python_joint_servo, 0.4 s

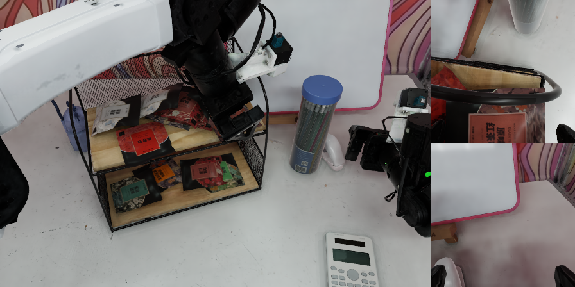R joints 2 96 26 50 8 6, 413 -314 100, 94 -12 -33, -15 -99 -5, 94. L joints -42 121 121 -65 0 27, 379 -30 194, 31 -28 -91, -90 -40 -18, 94. Camera -65 -5 572, 70 1 -71, -1 -100 -2
right.servo_j([0.037, 1.680, 0.452, 0.880, 0.145, 0.113])
right.gripper.move(0.094)
left.servo_j([-0.727, 2.114, 2.109, -1.131, 0.005, 0.478])
left.gripper.move(0.094)

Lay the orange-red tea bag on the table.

left.servo_j([-0.723, 2.065, 2.020, -1.040, 0.000, 0.476])
